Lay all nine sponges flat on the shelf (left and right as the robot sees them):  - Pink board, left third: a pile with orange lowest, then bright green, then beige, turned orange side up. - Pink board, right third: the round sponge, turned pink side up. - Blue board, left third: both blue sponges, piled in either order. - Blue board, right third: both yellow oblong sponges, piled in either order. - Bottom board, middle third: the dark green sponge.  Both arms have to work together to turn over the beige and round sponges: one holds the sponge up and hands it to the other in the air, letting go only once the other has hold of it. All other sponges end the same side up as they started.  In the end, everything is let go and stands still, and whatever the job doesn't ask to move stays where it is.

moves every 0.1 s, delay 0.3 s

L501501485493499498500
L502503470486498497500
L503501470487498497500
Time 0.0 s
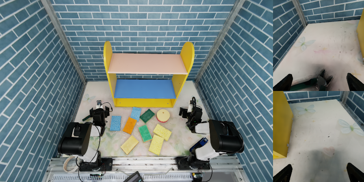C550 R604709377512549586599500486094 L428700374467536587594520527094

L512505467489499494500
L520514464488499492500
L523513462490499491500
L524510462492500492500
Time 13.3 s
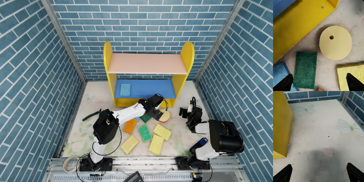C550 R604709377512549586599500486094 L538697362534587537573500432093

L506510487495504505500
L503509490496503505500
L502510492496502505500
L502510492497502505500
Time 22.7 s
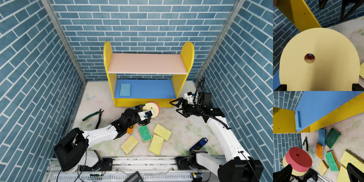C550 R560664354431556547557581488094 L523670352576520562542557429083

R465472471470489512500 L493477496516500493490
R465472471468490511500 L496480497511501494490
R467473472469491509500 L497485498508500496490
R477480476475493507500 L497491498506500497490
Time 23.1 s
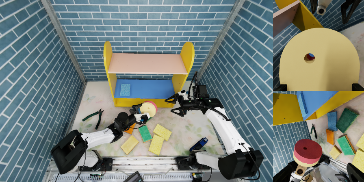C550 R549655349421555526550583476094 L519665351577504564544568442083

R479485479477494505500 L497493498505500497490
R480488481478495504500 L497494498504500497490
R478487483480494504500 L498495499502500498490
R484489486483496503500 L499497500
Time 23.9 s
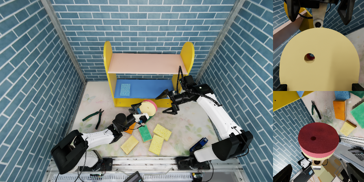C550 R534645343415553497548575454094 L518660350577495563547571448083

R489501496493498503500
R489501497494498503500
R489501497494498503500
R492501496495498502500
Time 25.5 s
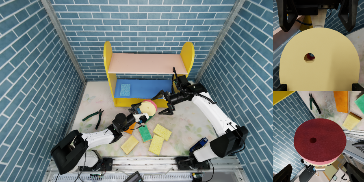C550 R529646342414549489547571447094 L518660350577495563547571448083

hold
R494505504502501501500
R489509507502502502500
R486510510504502503500
R488506511506502503500
R490501511507502503500
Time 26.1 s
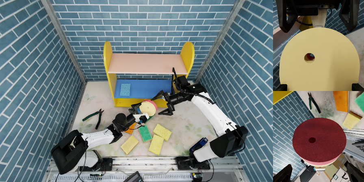C550 R528648342414549488547569446094 L518660351577496563547571447083

R492500510506502502500
R492501508505501501500
R495500507505501500500
R495503507504501500500
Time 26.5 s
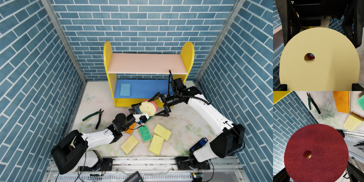C550 R524652343413548488546569445094 L518660351577496563547571447083

R495505507504501500500
R494507508503501499500
R496505508503501499500
R498504508504502499500
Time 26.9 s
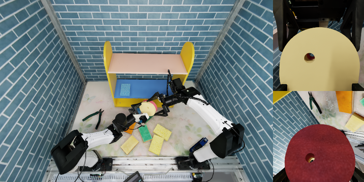C550 R522652343413547488545571446094 L518660351577496563547571447082

R499504509504502499500
R499504508503502499500
R499503508504502499460
R499503508504502499460
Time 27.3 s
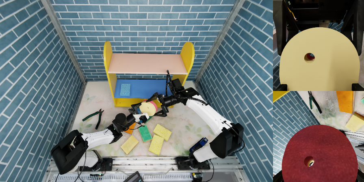C550 R521653343412547488545571446094 L518660351577496563547571447082

R500502507504501499460
R500502507504501499460
R500501506503501499460
R500502506503501499490
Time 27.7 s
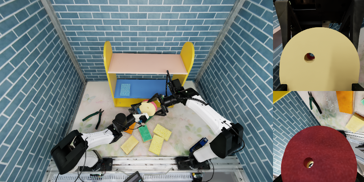C550 R521653343412547488545571445083 L518661351577496564547571447082

R500501506503501499490
R501501505
R501501504
R501501504
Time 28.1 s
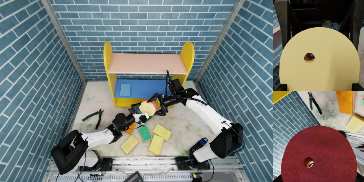C550 R521653343413547489545571446083 L518661351577496564547571448082

R500501503
L501498499
L501498499
L501498499
L501497498
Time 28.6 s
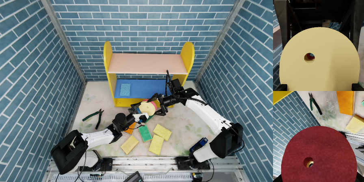C550 R520653344413547489545571446083 L518661351576496565547571448082

L501498499
L501498499
L501497498
L501497499501501499514
L501498499501501499512
L501497499501501499511
R500497496497500501490 L500499500
R500494493495500502490 L489511496495497501500
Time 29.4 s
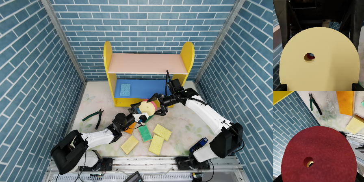C550 R521654345413548490546572448083 L518661351577496564547571448088

R500494492495499502490 L478522493489495501500
R500494492495499502490 L475526492487495502500
R508488493503500500490 L479529491483490501500
R516483494511501498490 L486533490479487501500
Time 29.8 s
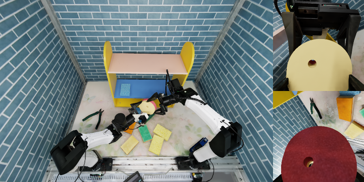C550 R521655346414550493547573450083 L517660350578494563548569446093

R521478497519503496490 L493542485474482501500
R522475501525505494490 L497548483472479501500
R519476504527505492490 L501554485472478502500
R517480508525506491490 L500556488474477504500
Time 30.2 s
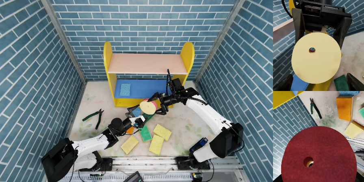C550 R523653346414551495547574452083 L514661343576497565554559440093

R514487509520505491490 L496550495479478505500
R514487509520506490490 L497547496480478505500
R515484510521506489490 L500541495481478504500
R514485507519505491490 L500533497485481504500
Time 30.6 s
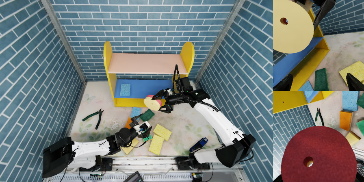C550 R528646347417554511549581468083 L520671332571511570561541432093

R515480507521505489490 L498536495483480505500
R516480507522506487490 L495541493481479506500
R516476509524506485490 L496543483479479506500
R517474509525506484490 L494545476478479506500
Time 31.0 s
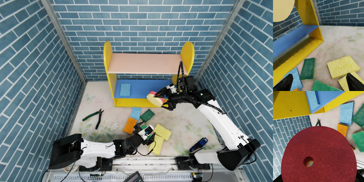C550 R531642350423558525554581479083 L524680327563523574569527433093

R518474510524507483490 L489542474480478506500
R518474511524507481490 L485540474483478507500
R518474511523507480490 L484536476487479508500
R518474511523507479490 L484532478491481509500
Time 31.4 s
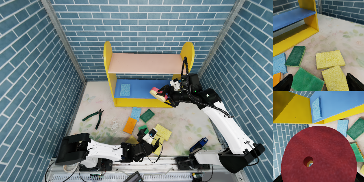C550 R535635353431560541563577492083 L530688318556539573577509437093

R518476513521508478490 L485528482495483509500
R517481515519508478490 L484525485498485510500
R514489514514507482490 L481519495502487511500
R513491513513507482490 L482516500505489511500
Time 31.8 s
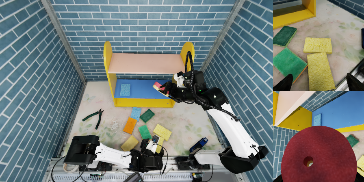C550 R538626355443559557574567506083 L534696305549552570584493446093

R512489512512507483490 L483514504506491511500
R511485511512506484490 L485513504507493511500
R510489509510505488490 L484510507508494511500
R508491508508505490490 L484510509509495512500
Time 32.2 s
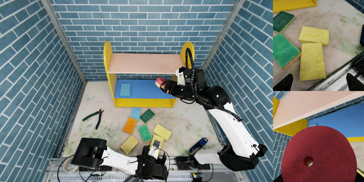C550 R541622358455558568584552511083 L535700299544558568588488454093

R504493508506504492490 L484511510510496512500
R501491508506503493490 L484512510510496513500
R501493507506503494490 L483510510510496513500
R502494506505503494490 L484509510510496512500
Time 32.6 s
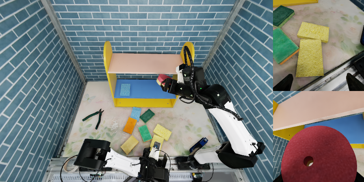C550 R543618360463557573590543513083 L536702297543559568589486457093

R503493506505503494490 L485510510511496512500
R502492507506503494490 L485512510511497513500
R502495505505503495490 L484510511511497513500
R502497504504502496490 L483506512511497512500
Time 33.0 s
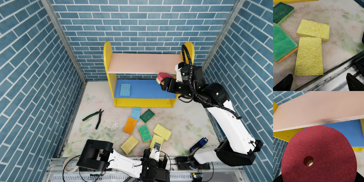C550 R542617361466556576591538513083 L537704296541560568590486458093

R502497504503502498490 L484503512511497512500
R502497504503502498490 L483503512511498512500
R502497504502502499490 L483503513511498512500
R502497504502502499490 L482504513511498513500
